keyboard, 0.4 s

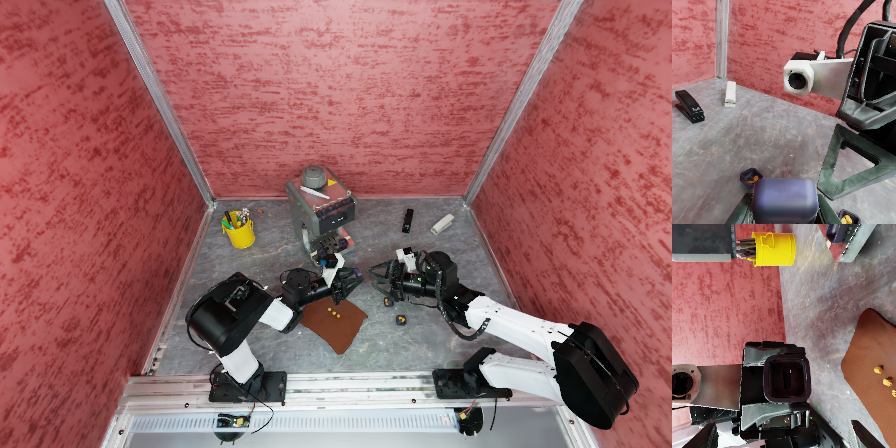R 115 683 377, -89 30 33, 30 95 -6, 65. L 66 705 395, 92 3 39, 39 -18 -90, 30. Camera 870, 1 77 64, 100 -1 0

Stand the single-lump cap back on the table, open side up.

L> a1 r1 x11
